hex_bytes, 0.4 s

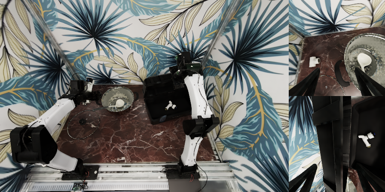R 204 480 534, -1 78 62, 23 61 -76, 92. L -360 605 501, 6 68 73, 99 4 -12, 84. Camera 796, 1 78 62, 100 -1 0

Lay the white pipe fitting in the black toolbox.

80080080080080080000065234EA308E475F6CD17E
